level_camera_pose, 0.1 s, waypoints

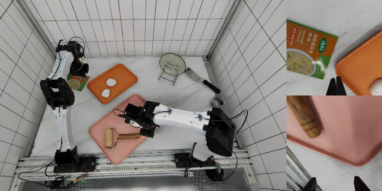R 40 748 255, 8 99 13, 24 -14 96, 58. L -373 764 605, 0 99 13, 100 -1 5, 0. Camera 847, 1 86 52, 100 -1 0
R510687314508599513524486596058 L407691401500599513600499505000

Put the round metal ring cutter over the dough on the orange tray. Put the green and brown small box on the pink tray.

R518687320504597522542478588059 L406691401500599513600499506000
